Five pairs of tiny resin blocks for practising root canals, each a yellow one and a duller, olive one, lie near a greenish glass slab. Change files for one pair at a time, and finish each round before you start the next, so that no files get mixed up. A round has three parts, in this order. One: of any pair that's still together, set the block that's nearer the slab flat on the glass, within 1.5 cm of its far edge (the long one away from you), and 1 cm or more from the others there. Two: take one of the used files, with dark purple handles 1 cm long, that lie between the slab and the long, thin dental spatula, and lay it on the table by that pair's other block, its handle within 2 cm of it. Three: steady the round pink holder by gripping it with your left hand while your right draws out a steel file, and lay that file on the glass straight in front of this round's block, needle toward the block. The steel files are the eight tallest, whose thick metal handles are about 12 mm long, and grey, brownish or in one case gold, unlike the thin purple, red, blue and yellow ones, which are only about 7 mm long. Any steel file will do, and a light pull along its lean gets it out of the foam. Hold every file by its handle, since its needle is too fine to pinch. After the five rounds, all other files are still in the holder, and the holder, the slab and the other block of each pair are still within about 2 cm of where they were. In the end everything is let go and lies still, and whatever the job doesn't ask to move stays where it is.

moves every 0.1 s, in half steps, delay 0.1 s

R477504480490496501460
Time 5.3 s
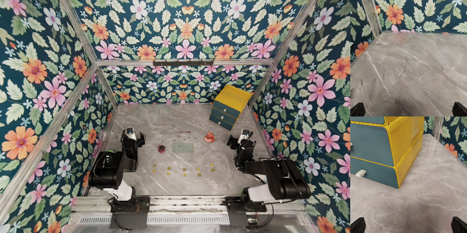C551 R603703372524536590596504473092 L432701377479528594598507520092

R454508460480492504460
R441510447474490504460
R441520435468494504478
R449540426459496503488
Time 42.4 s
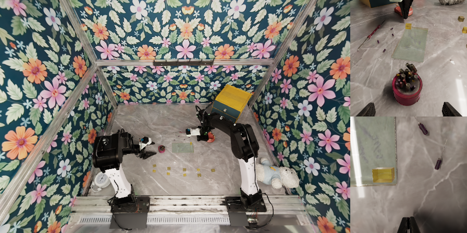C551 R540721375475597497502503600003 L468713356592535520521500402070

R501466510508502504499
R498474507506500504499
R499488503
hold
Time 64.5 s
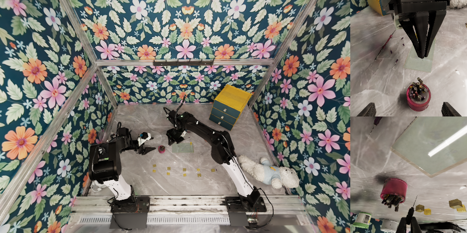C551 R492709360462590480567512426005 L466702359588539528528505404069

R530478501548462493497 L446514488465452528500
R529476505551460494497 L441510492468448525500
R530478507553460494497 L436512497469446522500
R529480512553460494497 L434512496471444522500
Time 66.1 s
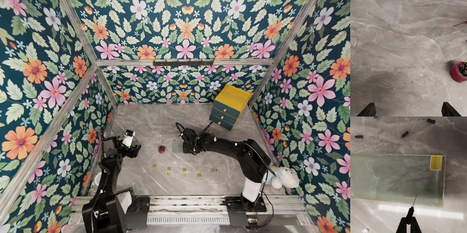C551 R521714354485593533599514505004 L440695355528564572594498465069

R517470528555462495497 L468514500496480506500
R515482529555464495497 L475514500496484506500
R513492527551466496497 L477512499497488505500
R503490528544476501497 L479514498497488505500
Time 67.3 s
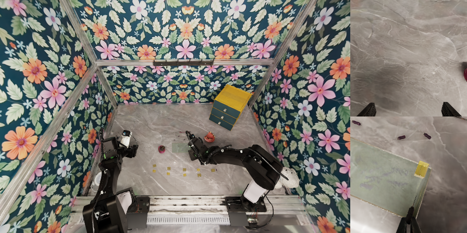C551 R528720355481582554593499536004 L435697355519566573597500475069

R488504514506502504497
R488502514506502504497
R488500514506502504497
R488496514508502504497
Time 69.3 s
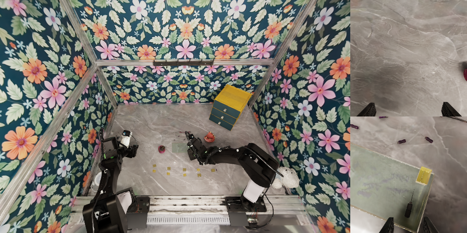C551 R527722357480580556594499535031 L435697355519566573597500475069

hold
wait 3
R501472496
R503442495497500499500
R505430469496508499500
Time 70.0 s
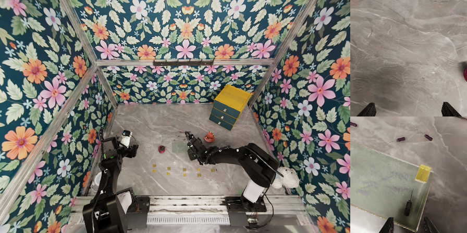C551 R528721356482582554594498535031 L435697355519566573597500475069

R504426448494516502500
R511454442492518501500
R522482430488524495500
R533496426486530496500
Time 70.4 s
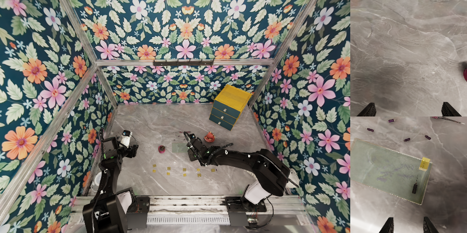C551 R527712348483583553596501529031 L435697355519566573597500475069

R531496433490530495500
R536498428491532497500
R543504425490536495500
R545506429490534495500
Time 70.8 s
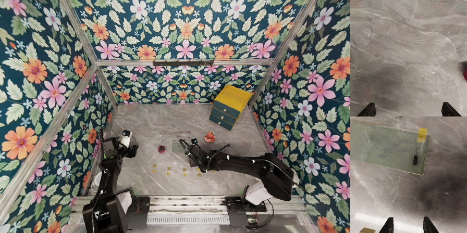C551 R529711338488586549598503519031 L435697355519566573597500475069

R543510438492532494500
R540514449494528494500
R538516454494526494500
R534514462496522495500
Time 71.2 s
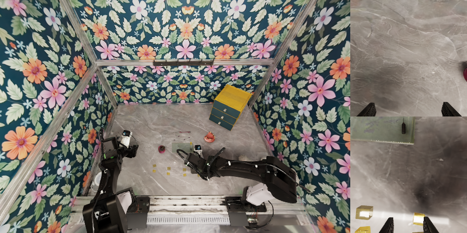C551 R532714327495589544600503505031 L435697355519566573597500475069

R528508470499518496500
R526504483501514496500
R522504495503510495500
R520508504504506494500
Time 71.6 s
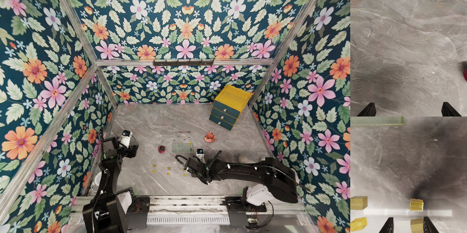C551 R533715324497590543600504499032 L435697355519566573597500475069

R519514507504504494500
R517518507504502494500
R514520510504502494500
R509518510505502496500
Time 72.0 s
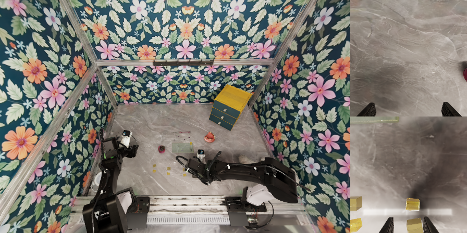C551 R534716323498591542600504497032 L435697355519566573597500475069

R511514509504502494500
R513508508504502494500
R513506508504502494500
R513506508504502494500
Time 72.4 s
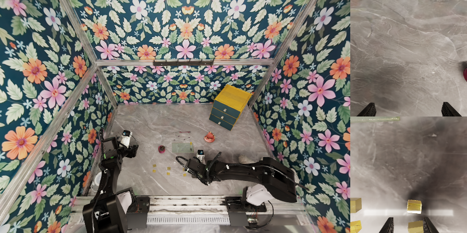C551 R534718323497590543600505497032 L435697355519566573597500475069

R515506508504502492500
R513506506504500492500
R510504505503500495500
R507502502
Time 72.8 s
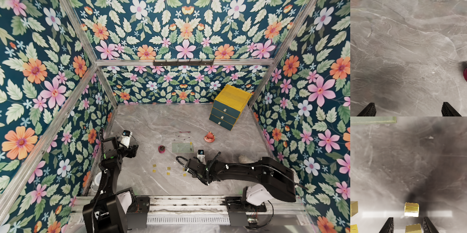C551 R535718324499590544600503497032 L435697355519566573597500475069

hold
hold
hold
hold
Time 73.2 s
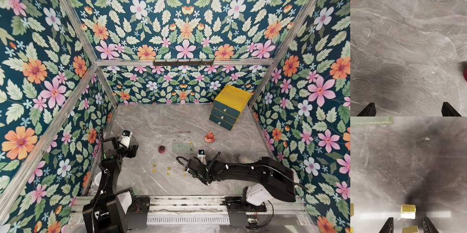C551 R535719324500590544600502496032 L435697355519566573597500475069

R499508503499502498500
R499514503499506496500
R499516504499508496500
R496514506499508498500
R492508509501506502500
R488508510501506502500
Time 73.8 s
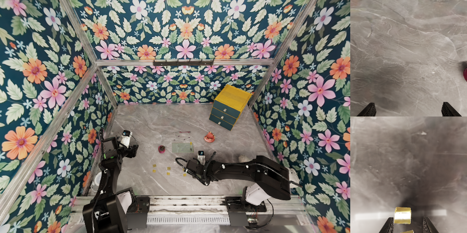C551 R537722324505590543600497495032 L435697355519566573597500475069

R488510510499506503500
R488508508
R486500509499504504500
R485494507502504506500
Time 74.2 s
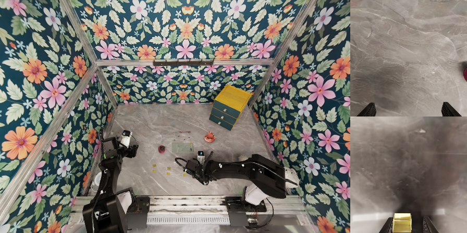C551 R537724325507590543600495494032 L435697355519566573597500475069

R485494505502504506500
R487494504500504506500
R487494504500504506500
R489496504
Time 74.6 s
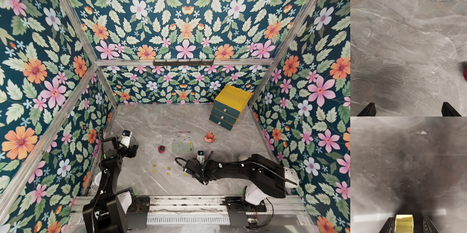C551 R537724325506590543600496493032 L435697355519566573597500475069

R492498501
hold
hold
hold
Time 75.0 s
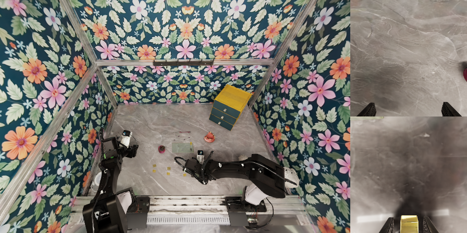C551 R536724326505590543600498492032 L435697355519566573597500475069

R499500498500498500469
R499500498500498500469
R499500498499498498485
R499500498499498498485
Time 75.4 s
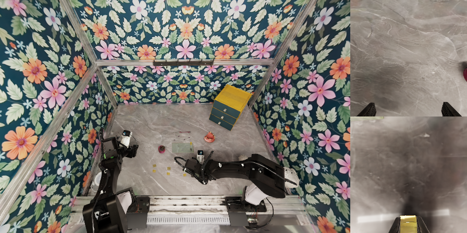C551 R535724326505590543600498492016 L435697355519566573597500475069

R499500498499498498485
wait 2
R500466500
R502432499
R496420514500486500490
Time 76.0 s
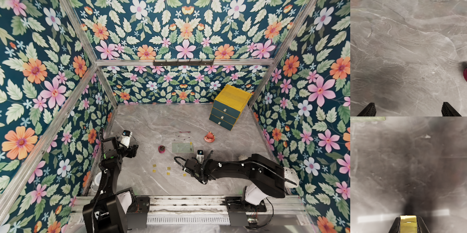C551 R534721326505590543600498492016 L435697355519566573597500475069

R495422525500470500490
R498454534499456496490
R500480538498446492490
R489492539498440494490
